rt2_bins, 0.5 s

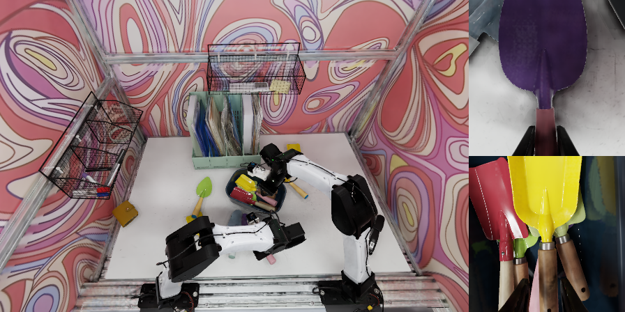R 363 -55 67, 7 23 -97, 81 -58 -8, 32. L 151 -23 30, 25 5 -97, 45 -89 7, 20. Camera -102 69 872, 63 1 -78, -1 -100 -2

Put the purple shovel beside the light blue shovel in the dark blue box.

0 138 92 161 125 122 103 170 153 126 183 119 132 158 240
